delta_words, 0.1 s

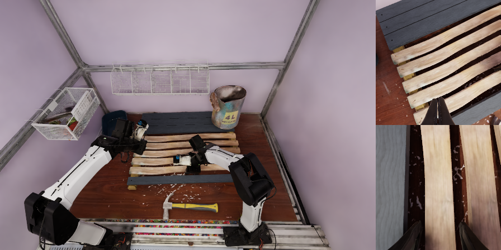R -26 829 401, -51 86 5, -2 -7 100, 45. L -235 670 450, 23 81 54, 91 1 -40, 0. Camera 878, -2 76 65, 100 2 0

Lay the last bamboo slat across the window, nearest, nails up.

R right 2 near 1 tipnear 1 open 5 L right 0
